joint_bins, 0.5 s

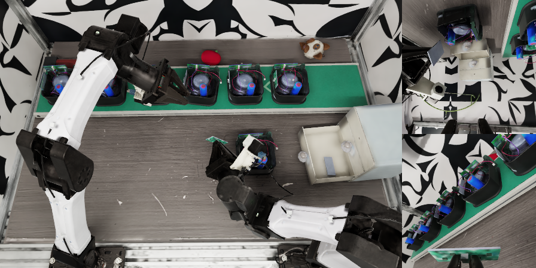R joints 62 85 25 41 46 64, 274 -52 150, 95 24 -23, -2 -66 -75, 6. L joints -19 123 127 -84 52 -101, 364 34 250, -18 -78 -60, 97 -23 1, 17. Camera -17 -20 881, 41 2 -91, -1 -100 -2

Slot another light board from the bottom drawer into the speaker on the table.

129 168 144 184 143 174 1 128 128 128 128 128 128 52
